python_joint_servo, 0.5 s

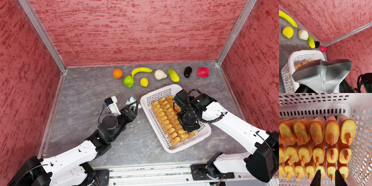R joints 34 78 63 -72 0 103, 195 -179 126, 5 3 -100, -94 -34 -6, 18. L joints -46 63 24 34 -12 -63, 277 63 224, 82 -56 -9, -21 -44 87, 41. Camera -107 44 890, 56 -1 -83, -5 -100 -2
right.servo_j([0.591, 1.356, 1.100, -1.254, 0.003, 1.805])
right.gripper.move(0.018)
left.servo_j([-0.810, 1.095, 0.417, 0.595, -0.218, -1.096])
left.gripper.move(0.041)

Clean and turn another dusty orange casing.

right.servo_j([0.577, 1.384, 1.023, -1.195, 0.000, 1.780])
right.gripper.move(0.019)
left.gripper.move(0.030)
